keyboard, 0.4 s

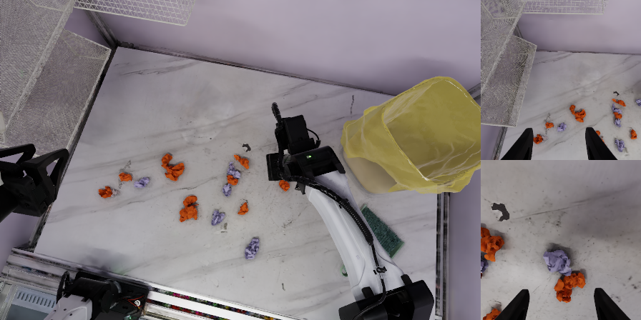R 118 690 172, -3 97 25, 99 0 14, 64. L -302 382 113, 13 60 79, 99 1 -17, 46. Camera 770, 0 97 26, 100 0 0

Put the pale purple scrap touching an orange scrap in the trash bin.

L> f1
